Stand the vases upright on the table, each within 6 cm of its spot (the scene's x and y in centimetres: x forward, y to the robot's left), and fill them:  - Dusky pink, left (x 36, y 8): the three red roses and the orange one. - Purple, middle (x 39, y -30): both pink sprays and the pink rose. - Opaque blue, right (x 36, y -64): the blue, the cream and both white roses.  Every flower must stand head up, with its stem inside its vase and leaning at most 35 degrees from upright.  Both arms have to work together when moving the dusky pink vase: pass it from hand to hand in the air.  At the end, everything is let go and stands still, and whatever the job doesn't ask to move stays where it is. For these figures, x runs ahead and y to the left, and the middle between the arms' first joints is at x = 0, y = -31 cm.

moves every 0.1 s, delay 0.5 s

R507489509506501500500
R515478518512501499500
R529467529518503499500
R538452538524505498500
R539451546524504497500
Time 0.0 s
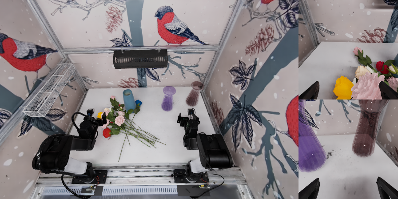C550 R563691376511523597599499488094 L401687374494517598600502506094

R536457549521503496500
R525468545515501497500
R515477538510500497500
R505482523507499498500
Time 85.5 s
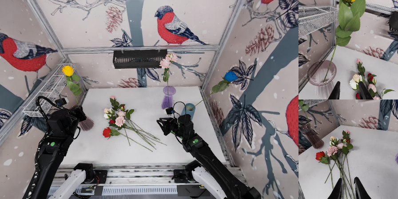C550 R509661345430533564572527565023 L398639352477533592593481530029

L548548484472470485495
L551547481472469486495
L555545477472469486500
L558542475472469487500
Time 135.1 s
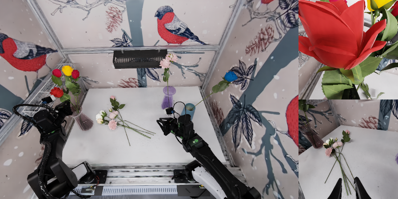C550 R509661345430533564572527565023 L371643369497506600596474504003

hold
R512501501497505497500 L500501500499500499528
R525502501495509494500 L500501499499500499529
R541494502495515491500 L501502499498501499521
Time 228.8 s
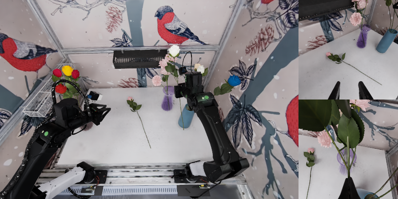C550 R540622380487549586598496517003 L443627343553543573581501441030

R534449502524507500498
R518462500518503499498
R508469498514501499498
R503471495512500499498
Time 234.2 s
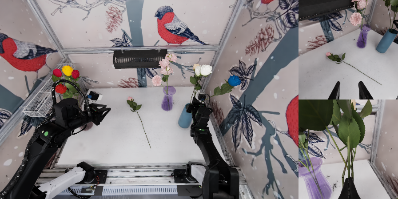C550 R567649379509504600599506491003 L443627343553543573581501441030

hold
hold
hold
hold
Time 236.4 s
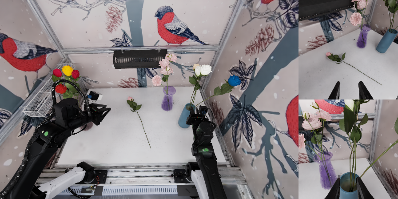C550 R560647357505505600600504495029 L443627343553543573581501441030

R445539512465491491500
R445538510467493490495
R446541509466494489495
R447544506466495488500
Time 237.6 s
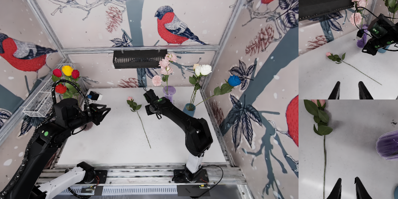C550 R496683379486587547594496535025 L443627343553543573581501441030

R500543494490500495500
R505528493492500496500
R505518493494500498500
R505515493494500498500
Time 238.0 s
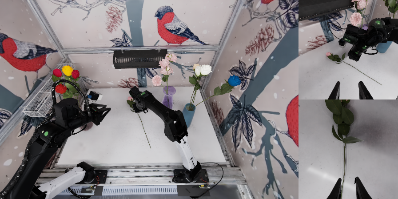C550 R476692384485594532590500544025 L443627343553543573581501441030

R506515492493501497500
R507513492493501497500
R507513492493501497500
R507511492494501497500
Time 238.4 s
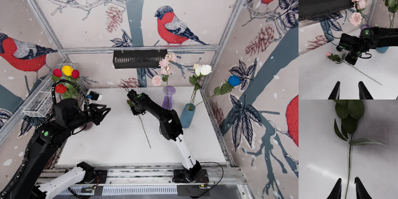C550 R473700384486595527589500545025 L443627343553543573581501441030

R506508494495501498500
R504503496497501499500
R503501498
hold
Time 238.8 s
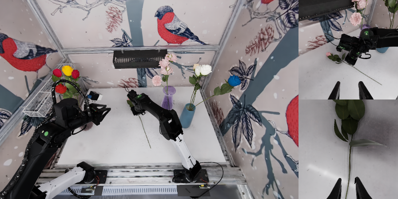C550 R473701384486595527589500545025 L443627343553543573581501441030

hold
hold
hold
R499507505
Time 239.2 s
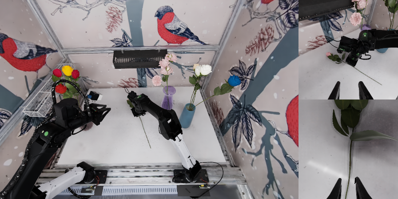C550 R474704382488597522589500545025 L443627343553543573581501441030

R497514509502500501500
R497521510
R497524510
R498524509
R497523508501500500500
R497521508
R499519506500499500500
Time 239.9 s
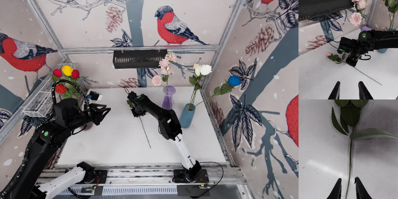C550 R474706382489597522589501545025 L443627343553543573581501441030

R499512505
R500506505
R500503504
R500503503
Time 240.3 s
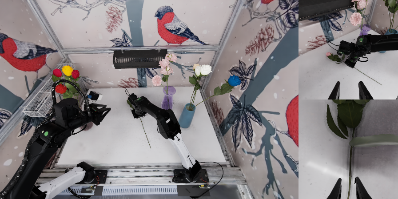C550 R473713384489597521590500544025 L443627343553543573581501441030

R500503503
R500503503
R500503502
R500504501
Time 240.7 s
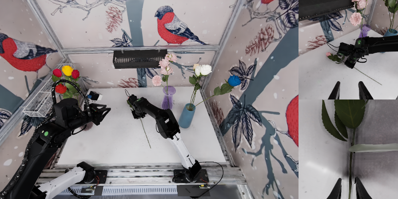C550 R473716384489597521590501544025 L443627343553543573581501441030

R500504499
R500503499
hold
hold
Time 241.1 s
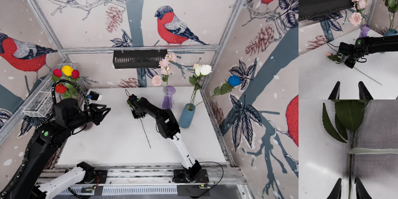C550 R473716385488597522590501544025 L443627343553543573581501441030

hold
hold
R499501501
R499504502
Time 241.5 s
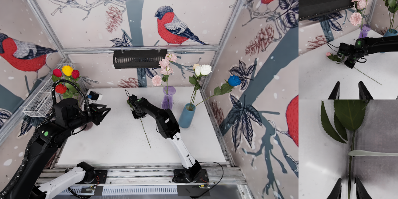C550 R473717385489597522589501545025 L443627343553543573581501441030

R499504501501501500475
R499503501501501500475
R500504500500501499491
R501504500
R502503501
R502502501
R507493505503502499498
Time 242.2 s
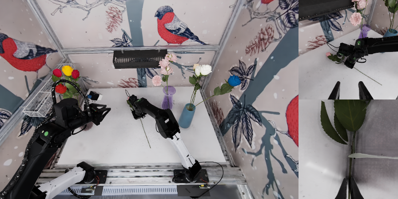C550 R472717385488597522589501545006 L443627343553543573581501441030

R511483509506502498497
R519469513509504498498
R526454516513505498498
R534436520515504498498
R535418522516503499498
R531407516518499498498
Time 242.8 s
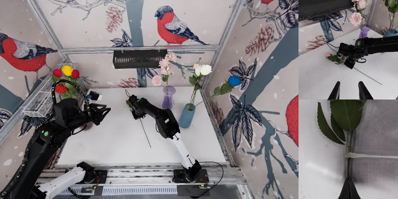C550 R472717385487597522589501545003 L443627343553543573581501441030

R531406504518496495498
R528403491520494493498
R527401482521493493498
R530401483522496496498
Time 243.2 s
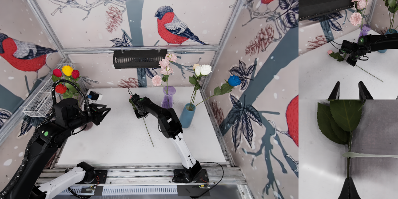C550 R480712388492596527590496542003 L443627343553543573581501441030

R530401489522498501498
R535404500523503506498
R540407507523506509498
R545407514524509511498
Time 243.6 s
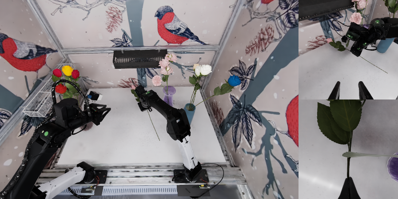C550 R488689391493591541589487544003 L443627343553543573581501441030

R546404519527511513498
R544397522531511514498
R542390522534512515498
R544385524537513515498
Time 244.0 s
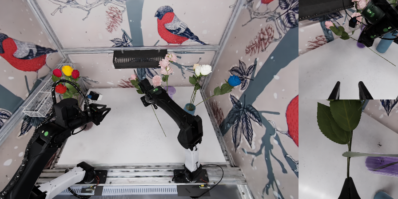C550 R495662388489581557588481544003 L443627343553543573581501441030

R546383524539513515498
R549384524540515514498
R551384523542516514498
R552384523544517514498
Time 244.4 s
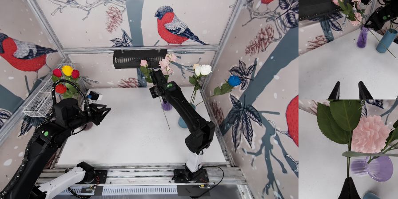C550 R509644394489569572593482531003 L443627343553543573581501441030

R554387524545518514498
R551402526542518513498
R547419529539517513498
R534449526529513510498
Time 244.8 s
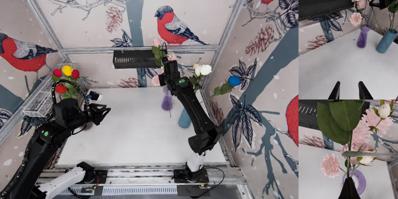C550 R523621404493546589598487514003 L443627343553543573581501441030

R525468521521510509498
R515470507517507507498
R509466497515504506498
R507463491514503506498
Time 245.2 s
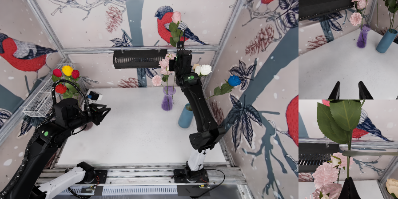C550 R539598414506514599600495494003 L443627343553543573581501441030

R507465490512503505498
R507468490511503505498
R506469490511503505498
R505471490510502504498
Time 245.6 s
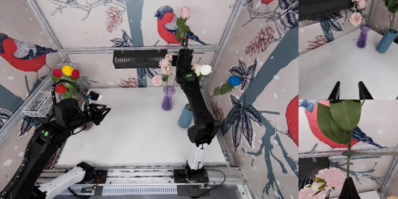C550 R545597423514504599599499486003 L443627343553543573581501441030

R504476491508501503498
R503483492505500502498
R502488493
R501493494
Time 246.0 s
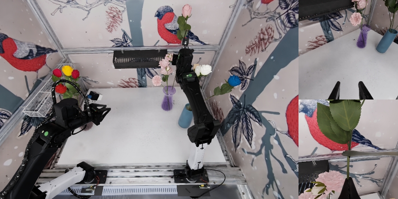C550 R545595423515500599599501485003 L443627343553543573581501441030

R501494495
R501495495
R501497496
R500499498
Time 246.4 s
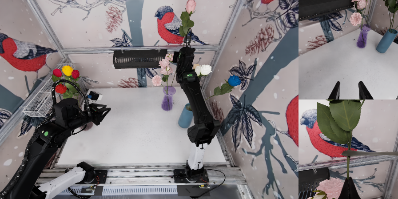C550 R546590423517494598598506484003 L443627343553543573581501441030

hold
R499505502
R499506502
R499506502
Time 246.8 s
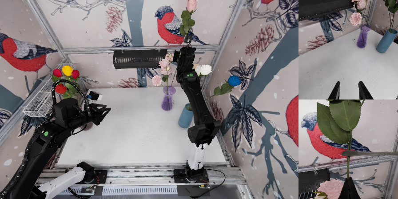C550 R546588422517493598598506484003 L443627343553543573581501441030

R499506502
R500505502
R500505502
R500504502
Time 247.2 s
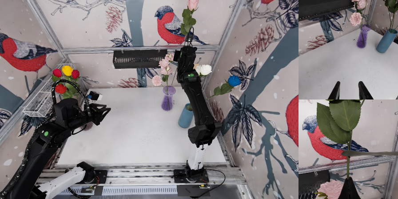C550 R547587421517492598598507484003 L443627343553543573581501441030

R500504502
R500503502
R500502502
R499502502
R497506500502501500498
R494509499504501501498
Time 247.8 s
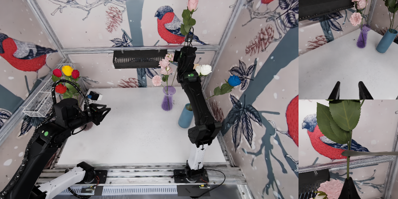C550 R547588421517493598598506483003 L443627343553543573581501441030

R493518498504501502498
R495516495506500502498
R495515492508500503498
R496513490509500504498
R496516489510500504498
R496520490510500504498
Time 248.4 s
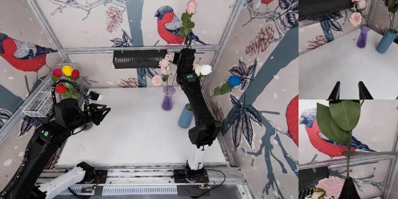C550 R547593422518495598598505483003 L443627343553543573581501441030

R493526489510500504498
R491528489510500504498
R487529488510500504498
R487528487510500504498
